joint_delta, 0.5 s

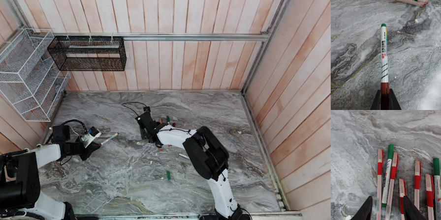R joints 42 120 81 -12 20 21, 428 7 57, 66 14 -74, 22 -97 1, 45. L joints 10 90 39 -11 36 51, 334 261 47, 48 -52 -71, -76 -64 -5, 11. Camera -129 -61 878, 64 -1 -77, -2 -100 0

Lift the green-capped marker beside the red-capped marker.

R510520524484547555501 L499565479556510491489
